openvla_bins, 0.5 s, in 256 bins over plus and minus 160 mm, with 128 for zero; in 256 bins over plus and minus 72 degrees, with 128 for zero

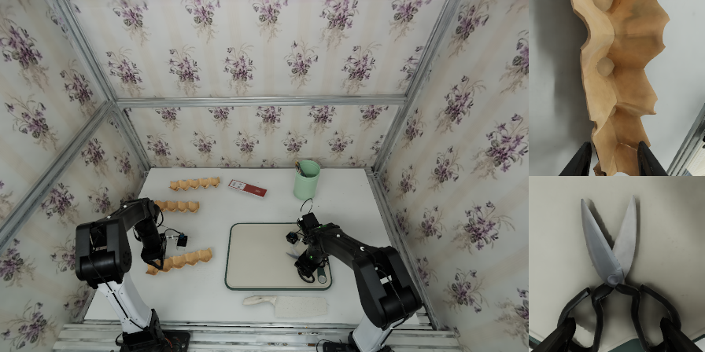R 165 323 904, -4 63 78, 70 -54 47, 75. L -378 314 905, 11 88 46, 21 44 -88, 40. Camera 916, -2 -67 -74

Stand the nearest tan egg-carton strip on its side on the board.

128 128 128 128 128 128 209 128 128 128 128 128 128 113
